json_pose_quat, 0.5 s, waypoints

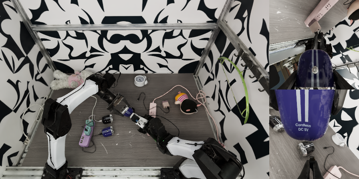R 284 -91 124, 78 54 -32, 62 -58 53, 8. L 284 -20 192, -40 -75 -52, 59 -65 48, 57. Camera -132 -67 891, 63 0 -78, 0 -100 0
{"right": {"position": [0.284, -0.091, 0.124], "rotation": [0.002, -0.671, -0.459, -0.582], "gripper": 0.008}, "left": {"position": [0.284, -0.020, 0.192], "rotation": [0.364, 0.848, 0.209, -0.324], "gripper": 0.057}}

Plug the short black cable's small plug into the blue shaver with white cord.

{"right": {"position": [0.285, -0.090, 0.140], "rotation": [0.006, -0.649, -0.456, -0.609], "gripper": 0.000}, "left": {"position": [0.284, -0.027, 0.212], "rotation": [0.399, 0.830, 0.198, -0.335], "gripper": 0.016}}
